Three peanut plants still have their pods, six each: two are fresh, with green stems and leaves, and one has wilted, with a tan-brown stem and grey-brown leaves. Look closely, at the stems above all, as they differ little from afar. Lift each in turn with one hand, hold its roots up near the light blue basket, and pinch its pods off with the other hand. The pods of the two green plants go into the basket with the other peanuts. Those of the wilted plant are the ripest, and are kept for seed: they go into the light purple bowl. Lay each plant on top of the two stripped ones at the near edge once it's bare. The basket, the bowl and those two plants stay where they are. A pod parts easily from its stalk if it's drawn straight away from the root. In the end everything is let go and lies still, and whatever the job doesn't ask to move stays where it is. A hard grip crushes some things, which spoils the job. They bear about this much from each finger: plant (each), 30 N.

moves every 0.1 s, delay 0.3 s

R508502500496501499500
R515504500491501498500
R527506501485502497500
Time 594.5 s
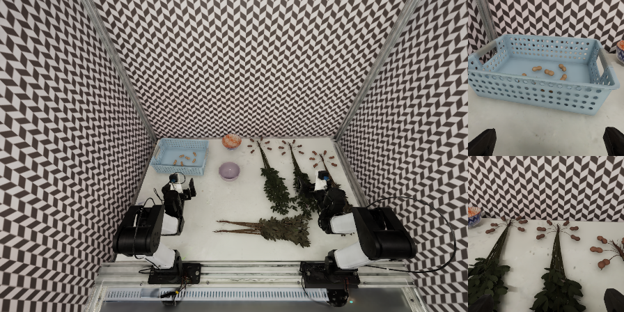C551 R586690377484517597599501516095 L434695376488525596599501512096

R533505502481502497500
R535512500476501497500
R534522496471500497500
R533527493469500498500
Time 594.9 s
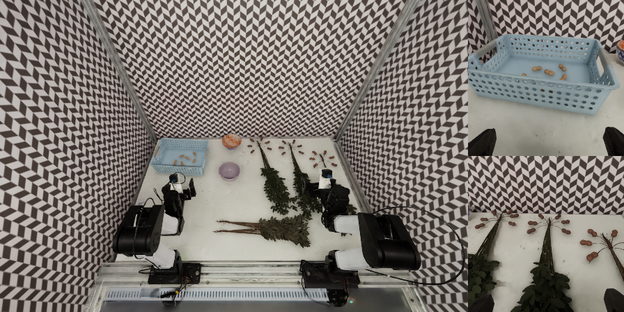C551 R593690377489524596599501512095 L434695376488525596599501512096

R532527491468500498500
R532526490469500499500
R529527489470499500500
R520525488475498501500
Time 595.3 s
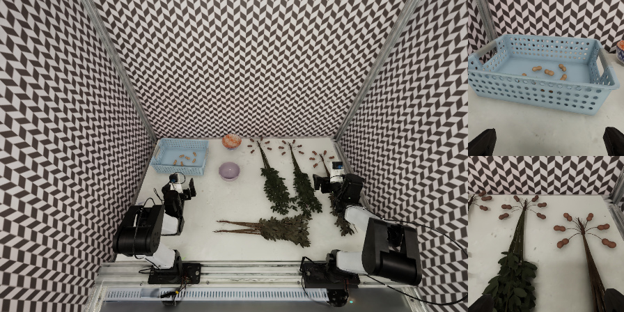C551 R607691379495545589600499506095 L434695376488525596599501512096

R514521487479498501500
R511516489482498501500
R512511492485499501500
R513508494487500501500
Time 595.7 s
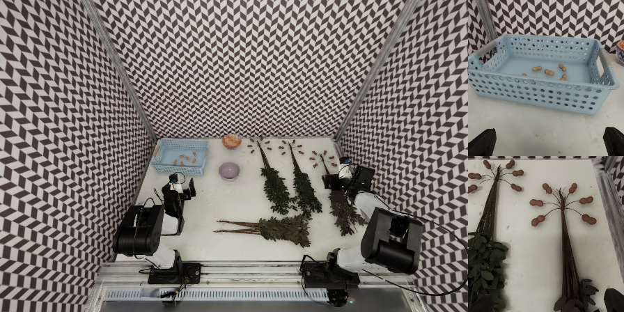C551 R617696379498565576600498504095 L434695376488525596599501512096

R511507494489500500500
R510506494490500500500
R509505495491500500500
R510504496492500500500
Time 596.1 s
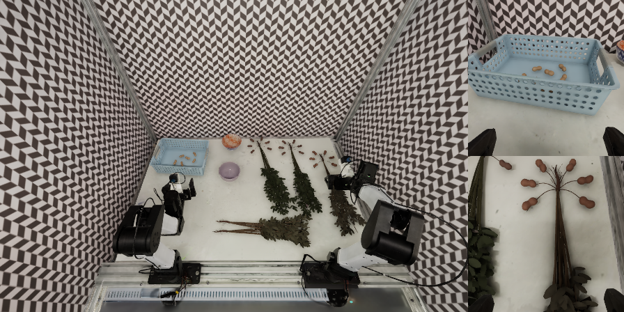C551 R621698378498575566600499504095 L434695376488525596599501512096

R510504496492500500500
R508504496493500500500
R505503496495500500500
R503501496497500500500
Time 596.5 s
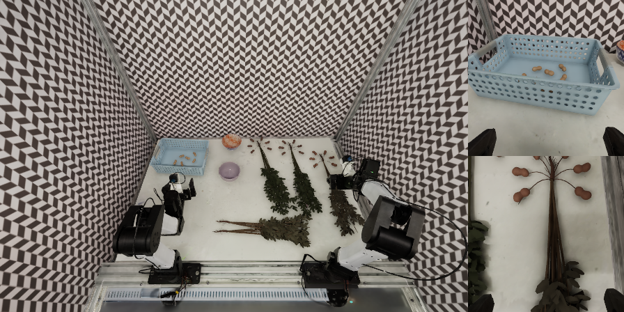C551 R624700377498579561600500504095 L434695376488525596599501512096

R502500497
R502500498
R502500499
R502499499
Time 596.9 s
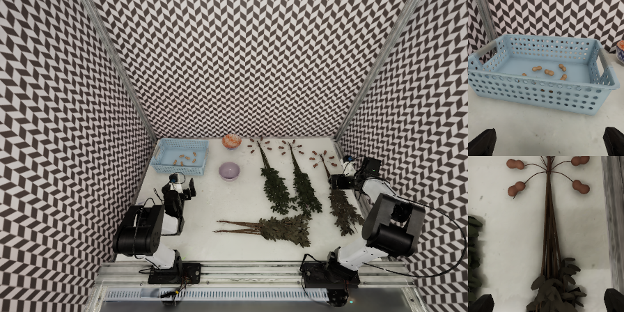C551 R625700377498582558600500504095 L434695376488525596599501512096

R502499499
hold
hold
hold
hold
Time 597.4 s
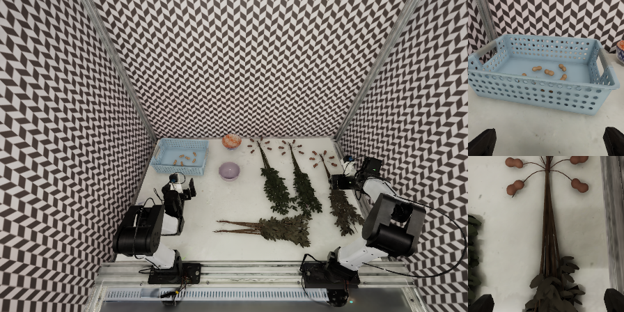C551 R626700376498582557600500504095 L434695376488525596599501512096

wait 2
R501505502494500500500
R501510503489500500500
R500519503483499499500
R498526499480499499500
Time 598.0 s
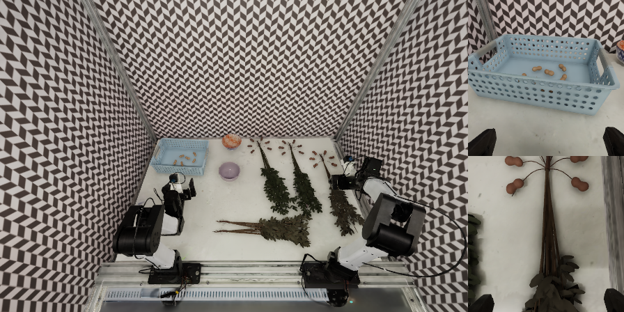C551 R626700376498583556600500504095 L434695376488525596599501512096

R495534495482498500500
R495536491485499500500
R496526490490499500500
R497520492495499500500
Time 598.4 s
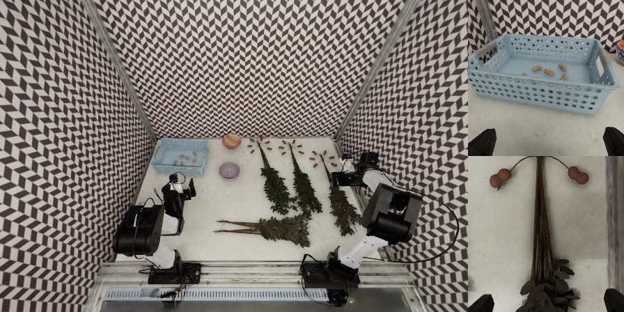C551 R628705379499589545600499504095 L434695376488525596599501512096

R496517495
R496518495
R495521492
R495520491
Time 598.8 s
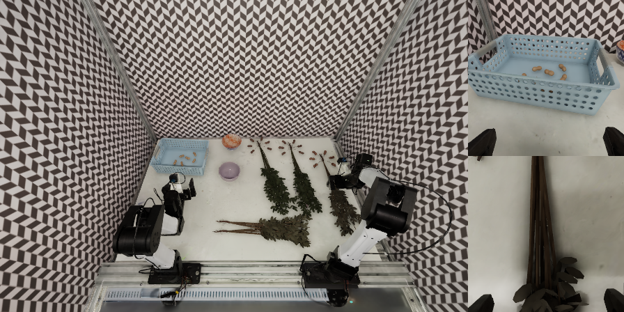C551 R628712378499593536600500504095 L434695376488525596599501512096

R495517491
R495515492
R495514491
R495514490
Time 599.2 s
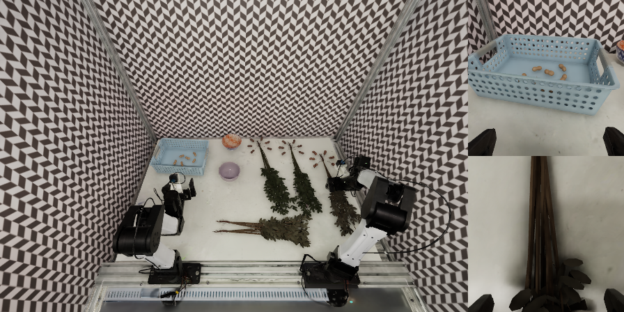C551 R628716377499593536600500505095 L434695376488525596599501512096

R496514489
R497513490
R497511492
R497509494
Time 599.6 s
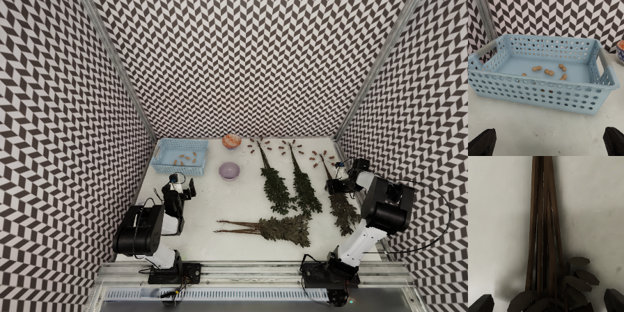C551 R627719375499593536600499505095 L434695376488525596599501512096

R496509495
R496510494498500501495
R495510493498500501495
R495510493498500501492
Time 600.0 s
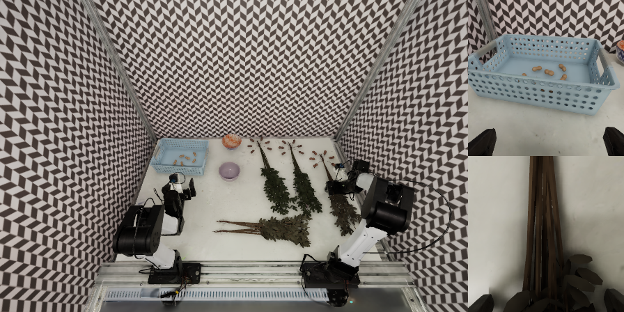C551 R627720375499593537600499505095 L434695376488525596599501512096

R495510492498500501492
R495509492497500501492
R495510492497500501492
R496509492497500501492
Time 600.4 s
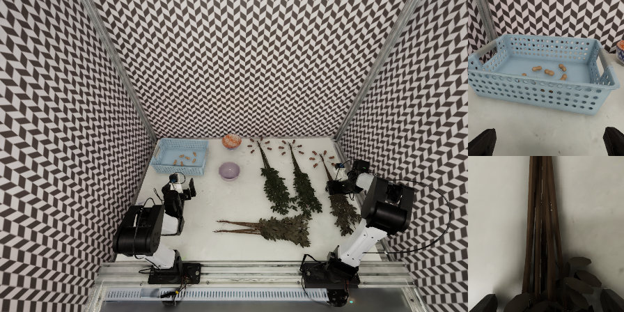C551 R628720375499593537600499506087 L434695376488525596599501512096

R497509492497500501492
R497509491496501500492
R497509490496501500492
R498509490495501500492
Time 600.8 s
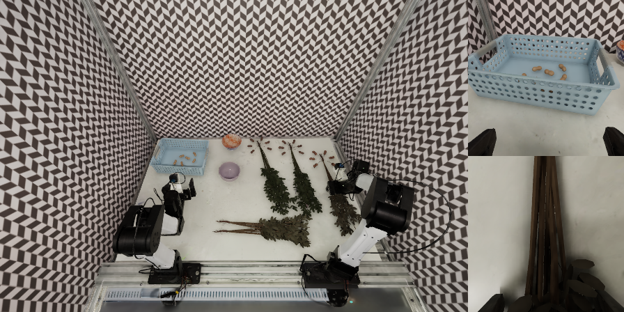C551 R627720376498592539600499506075 L434695376488525596599501512096

R500508490495501500492
R500508490495501500492
R500508490495501500492
R500508491495501500492
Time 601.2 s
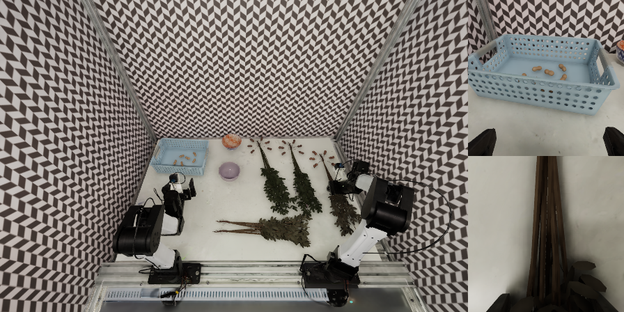C551 R627720376498591540600500506064 L434695376488525596599501512096

R500508491495501500492
R500508491495501500492
R500508491495501500492
R500508491495501500492
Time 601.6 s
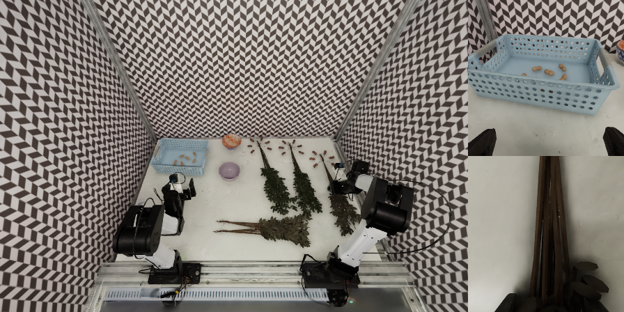C551 R626720376498591540600500507054 L434695376488525596599501512096

R500508491495501500492
R500508491495501500506
R500508491495501500500
R500508491495501500500
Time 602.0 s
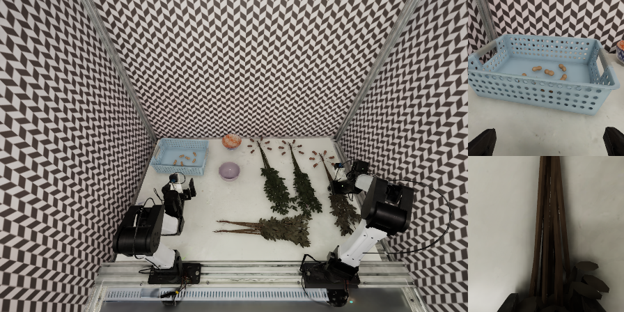C551 R626720376498591540600500507051 L434695376488525596599501512096

R500508491495501500500
R500508491495501500500
R500507491495501500500
R500507491495501500500
R500507491495501500500
R500508491495501500500
R500508491495501500500
R500508491495501500500
R500507491495501500500
R500507491495501500500
R500508491495501500500
R500508491495501500500
R500495491495501500500
R500482491495501500500
R500468491495501500500
R500454492496501500500
R500442498
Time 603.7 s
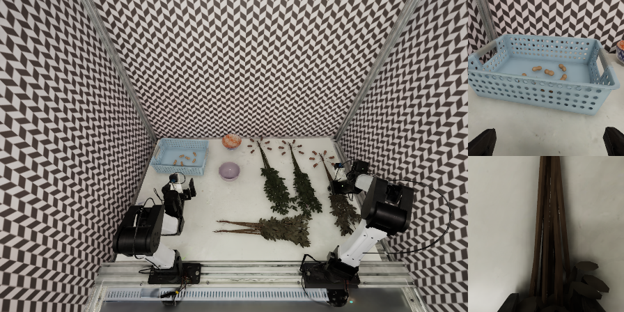C551 R626720376498592540600500506051 L434695376488525596599501512096

R500431504504500500500
R500425510507499500500
R500422514510499499500
R500433514510499499500
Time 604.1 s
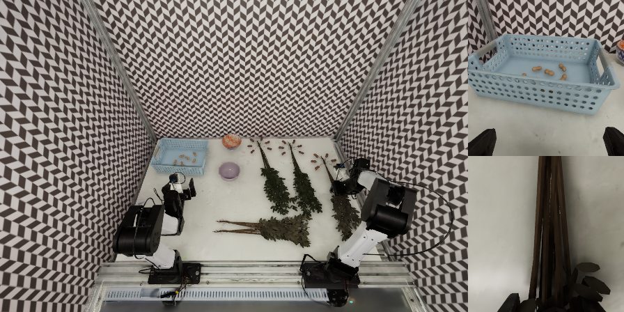C551 R626715370498596528600501505051 L434695376488525596599501512096

R489439509510496500500
R477442505509493500500
R469439504510490500500
R474443509512491500500
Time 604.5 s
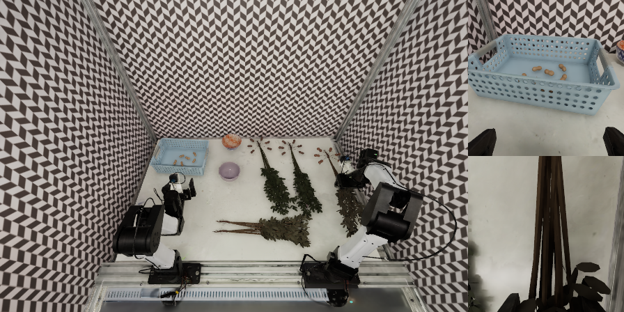C551 R626702370499596527600500505051 L434695376488525596599501512096

R471446510513490500500
R466452507513489500500
R458454504512487501500
R465457506513489501500
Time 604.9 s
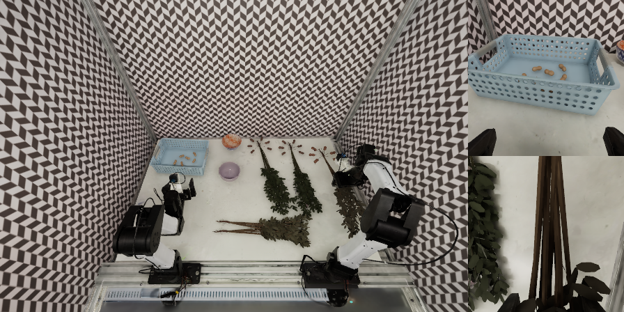C551 R619694368496597524599501511051 L434695376488525596599501512096

R464462504512489501500 L496501495498502500500
R461468502511489502500 L492501490496503501500
R455470499511487502500 L490501486494505501500
R462471501511489503500 L495502487495505501500
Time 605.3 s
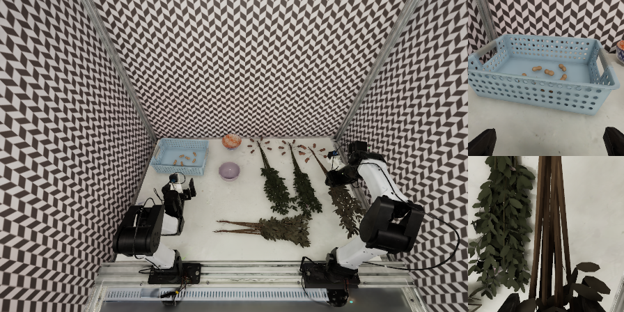C551 R609688367494597525597500522051 L434696376488525596599501512096

R463472501511490503500 L499504484491508501500
R461473501511490503500 L501507480487510502500
R454475499511489504500 L498504476485511502500
R461474502511491504500 L501506481486510502500
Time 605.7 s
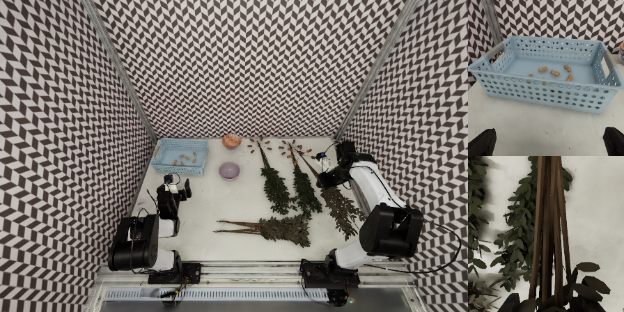C551 R597687364491597524594500535051 L430693373489526596599501511096

R462474502511492505500 L506509482483511501500
R461474502511491505500 L509506483482511501500
R455475500511490505500 L508497481483511502500
R461474502511491505500 L507497484486509501500
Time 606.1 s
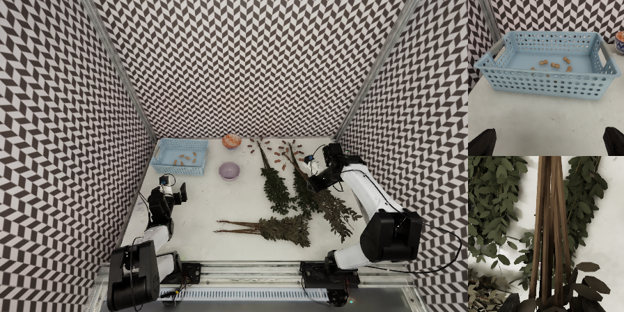C551 R585687361488597522589500546051 L428691367494534594600503505096

R461474503511492506500 L509499483484509501500
R459475503511492506500 L510501480482510501500
R453476501510490507500 L511493479483510502500
R459476503510492508500 L509492482487508502500
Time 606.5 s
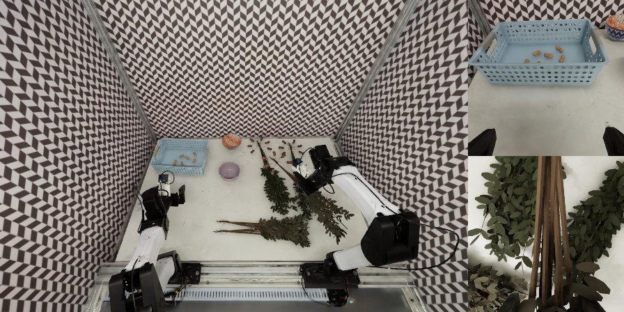C551 R574687358486597520583500556051 L429688364500544590600505497096

R460477503510492508500 L511493482487509502500
R457478504510492508500 L512495480485509502500
R450479503509490508500 L513489480484509502500
R456479504508492509500 L511488484488508502500
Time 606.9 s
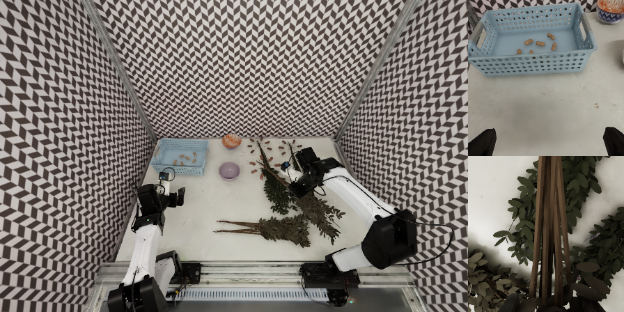C551 R564687354484597519576500565051 L430685360505555583599507489096

R456479506508492509500 L513490484488508502495
R453476507509492510500 L517493483486509502495
R445474507509490510500 L519489483484510503492
R451473508509491511500 L514490486487507503493
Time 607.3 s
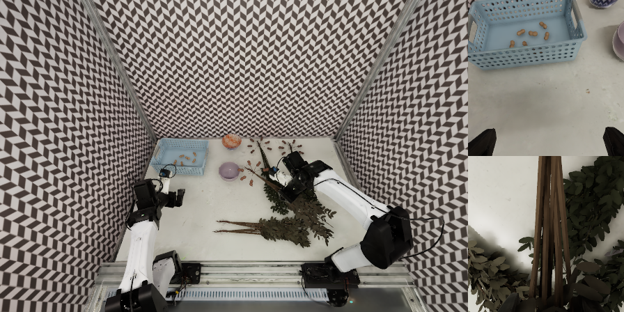C551 R553689351483597517568500573051 L432681356508565576598508483095

R452474508509492511500 L513492486487506504492
R450474506508491511500 L515494484485506505492
R443475505508490511500 L517490485484507505492
R449474505508491512500 L512491488488505504494
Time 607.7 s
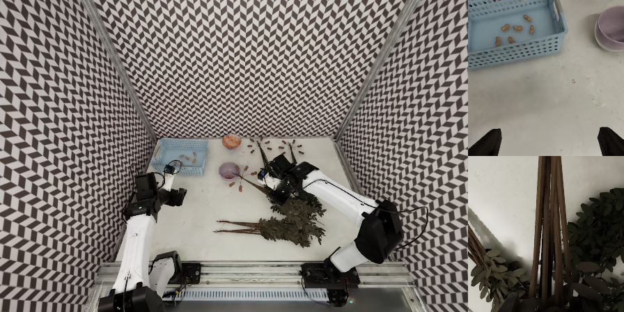C551 R542690348481597515560499580051 L437677354513573568596507474085

R450475505507492512500 L513493487487505505492
R451474504506492512500 L517496486485505506492
R448474505506491512500 L520494488485506506492
R455474504506492512500 L513495489488503504494
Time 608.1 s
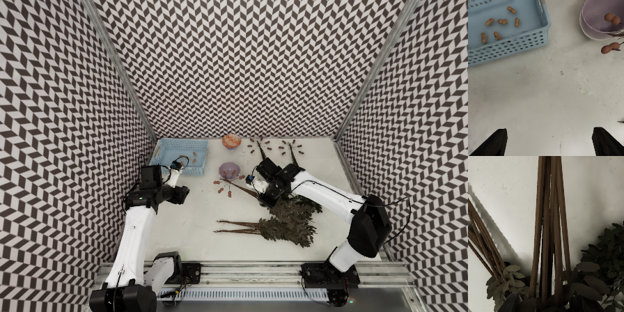C551 R531691346480597513551499586051 L442673352515580558594507466074

R459474503506493512500 L511497488488502504492
R463473505505494512500 L512498488488502505492
R463472505505494512500 L515497490489503505492
R465473505505495512500 L512497490490502504494
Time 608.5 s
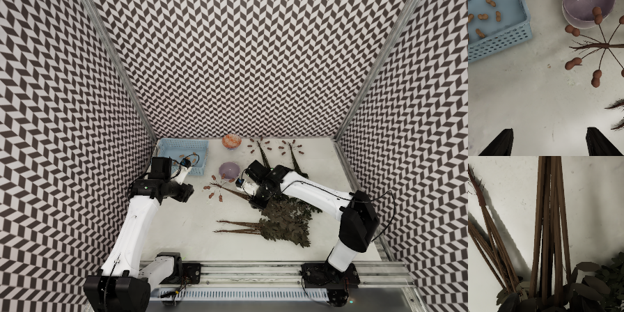C551 R522692345479597511544499590051 L449672351515587547590508458064

R469473504505495512500 L507498490491500504500
R474473505505497512500 L505498491492500503492
R477472507505497512500 L505498492493500503495
R478471508505498512500 L506498493493501503492
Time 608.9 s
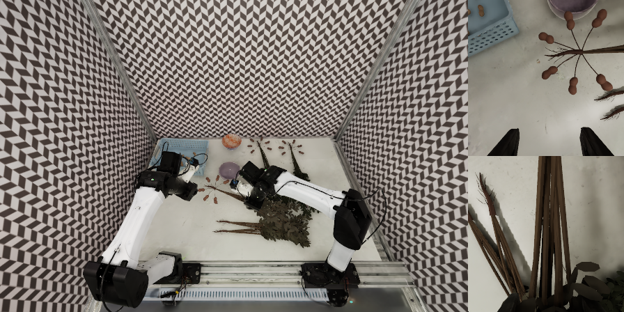C551 R517693344478597511540499592051 L454671350514591539588507452054

R479471508505498512500 L507498493493501503492
R479471508505498512500 L506498493494501503492
R479471507505498512500 L503498493495500502492
R481474506504498511500 L500498493497499502492
